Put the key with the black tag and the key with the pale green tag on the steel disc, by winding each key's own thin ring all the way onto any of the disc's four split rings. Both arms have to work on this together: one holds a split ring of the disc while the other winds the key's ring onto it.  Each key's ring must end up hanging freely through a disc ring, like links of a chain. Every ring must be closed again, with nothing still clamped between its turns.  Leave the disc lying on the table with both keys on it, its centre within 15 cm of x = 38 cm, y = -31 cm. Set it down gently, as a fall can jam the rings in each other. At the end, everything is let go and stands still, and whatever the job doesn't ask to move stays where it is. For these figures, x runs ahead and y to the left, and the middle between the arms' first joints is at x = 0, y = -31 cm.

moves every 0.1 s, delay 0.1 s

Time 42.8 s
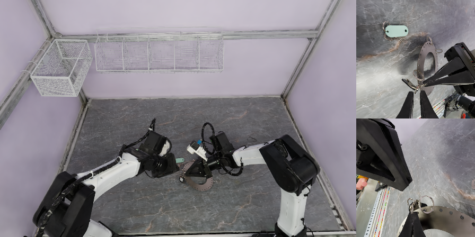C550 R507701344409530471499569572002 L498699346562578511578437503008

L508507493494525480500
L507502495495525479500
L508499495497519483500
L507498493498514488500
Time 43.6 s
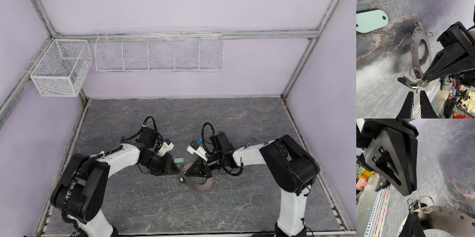C550 R507701344409530471499569572002 L499699344575566493565425491008

L502502498498502497500
L501502499
hold
hold
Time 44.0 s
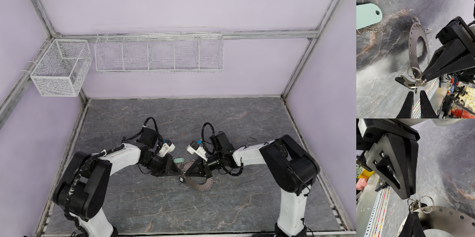C550 R507701344409530471499569572002 L500700343577564490563423491008

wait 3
L501501501501500501500
L502503502
L504504502
L505505503
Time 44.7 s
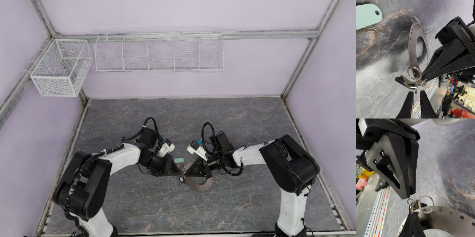C550 R507701344409530471499569572002 L500700343577563490563423491008

L505504504502500501500
L505504504
L505503503
L504502502
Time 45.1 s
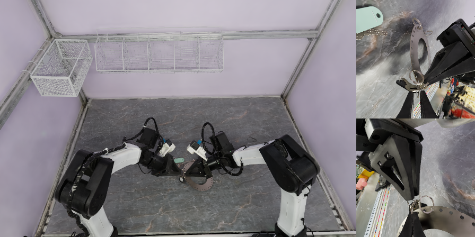C550 R507701344409530471499569572002 L501701344577563490562422490008

L503502502
L503501501
L503501501
L502502501
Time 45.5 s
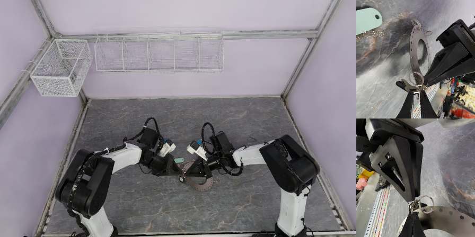C550 R507701344409530471499569572002 L501701344577563490562422490008

L501501502
L500501502
hold
hold
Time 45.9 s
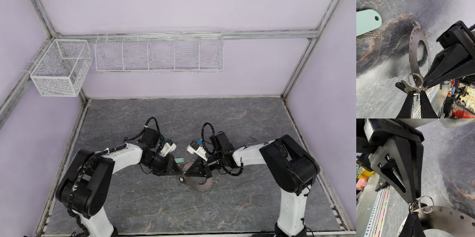C550 R507701344409530471499569572002 L501701345576564491563423490008

hold
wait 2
L501501498
L502501497
L502501497
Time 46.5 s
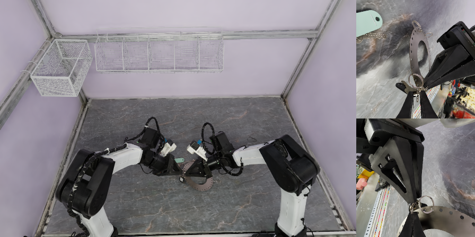C550 R507701344409530471499569572002 L502701345576564491563423489008

L500502497
L499502497
L498502497
L498502497
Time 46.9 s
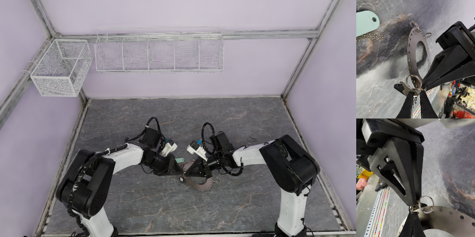C550 R507701344409530471499569572002 L502701345576564491563423489008

L498502497
L498502497
L498502497
L499502497
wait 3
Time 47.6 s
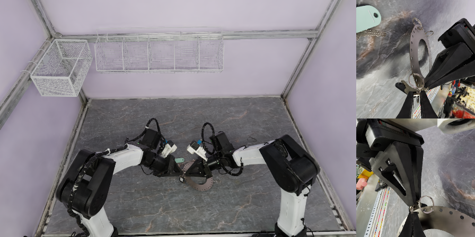C550 R507701344409530471499569572002 L502702344576564491563423490008

hold
L500499500501500500495
L500499500501500500495
hold
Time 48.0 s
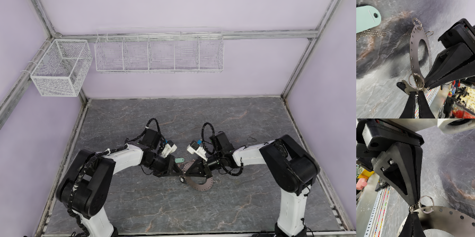C550 R507701344409530471499569572002 L502702344576564491563423490003

hold
hold
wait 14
R500500500502500501499 L500499500500495505500
R500500500504499502499 L500498500500489509500
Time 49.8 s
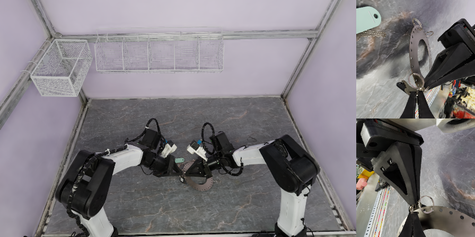C550 R507701344409530471499569572002 L502702344576565492564424490002

R500500500506498502499 L499498501501484513500
R500501499507498502499 L499498502501482514500
R501501500508498502499 L500499504501481514500
R501502500508498502499 L500500505501480515500
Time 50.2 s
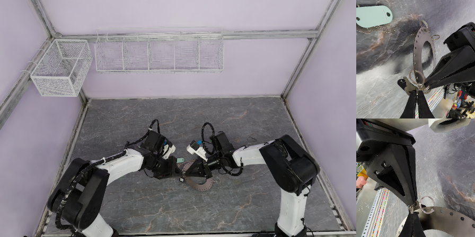C550 R507701344409529470496566575002 L501702343565576503576435498002

R501502500508498502499 L499499506501479515500
R501502500508498502499 L499499506502479516500
R501502500508498502499 L498498506502480517500
R501501500508498502499 L498498507503480518500
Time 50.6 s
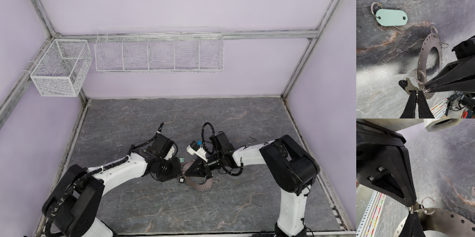C550 R507701344409529470493560580002 L501702343551585515585448511002

R501501500508498502499 L497497507503481518500
R501501501508498502499 L497498507503481519500
R501501501506499501499 L497499508502485513500
R501502501504499501499 L498501508501490508500
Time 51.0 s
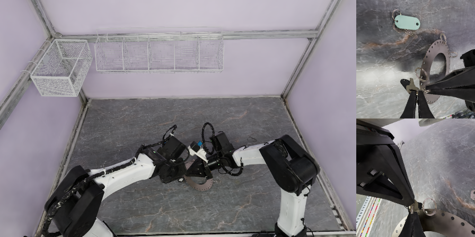C550 R507700344409529470490555583002 L501701343532592524590463522002

L498501508501493503500
L499501507501496503500
L500502507501497503500
L499502507501497503500
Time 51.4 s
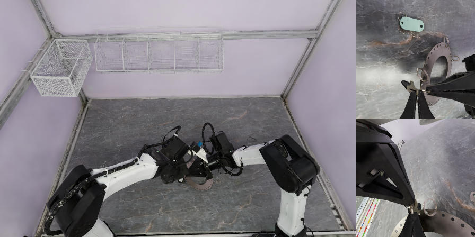C550 R507700344409529470489553584002 L500701344530592525590464526002

L500502505
L500501504
L500501502
hold
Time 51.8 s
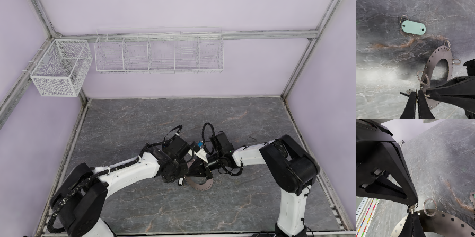C550 R507700344409529470489553584002 L500701345528593526590465527002

hold
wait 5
L500499501507497502500
R500500499501500500499 L499498500514493505500
L499498500520491506500
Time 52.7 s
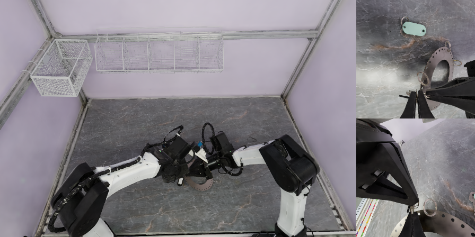C550 R507701344409529470489552585002 L500702345524592531591468527002

R500500499502499501499 L498497500523490505500
R500499499503499501499 L497495502524489504500
R500498499504499501499 L496495503524489504500
R500498500504499501499 L496494503524489504500
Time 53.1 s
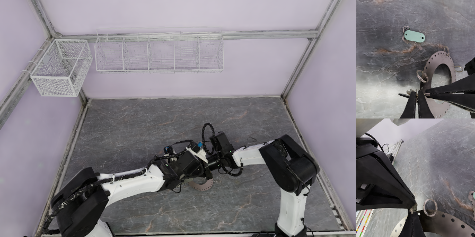C550 R507701344409530471489551585002 L501702344514584552592469526002

R500498500504499502499 L496494503525489504500
R500498500503499502499 L496495504526489504500
R500498500503499501499 L496496505526489504500
R500499499503499501499 L496496505519492502500
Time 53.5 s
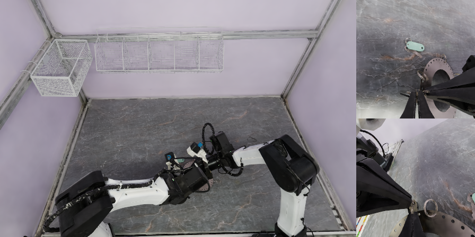C550 R507701344409530471488549587002 L500700344503570571592470526002

L496496505512494500500
L496496504507496498500
R500499498 L497497503505497498500
R500500498 L498498502503498498500
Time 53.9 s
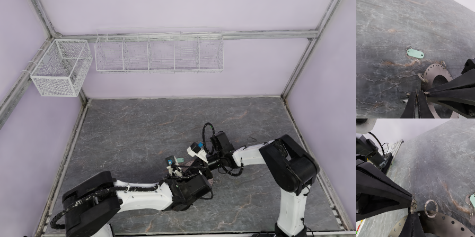C550 R507701345409530471487547588002 L500699345500564577591468527002

R500499498
R500499498
R501500498
R501499498
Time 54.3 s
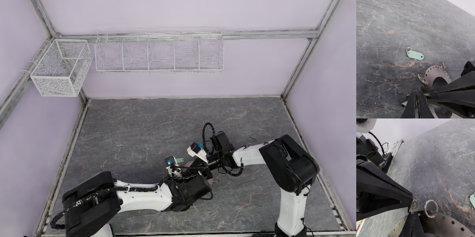C550 R507701344409530471487547588002 L500699345500563578591467527002

R500499498
L499499501
hold
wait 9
L499499500500500500505
